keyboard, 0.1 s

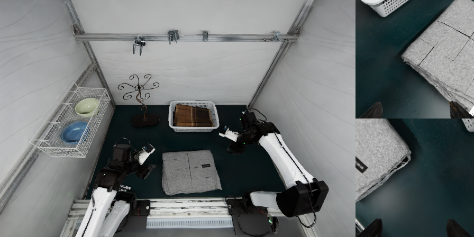R 295 696 387, -25 95 21, 55 -4 83, 70. L -140 696 301, 49 70 52, 71 2 -71, 71. Camera 893, 1 77 64, 100 -1 0

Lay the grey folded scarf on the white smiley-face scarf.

L> w1
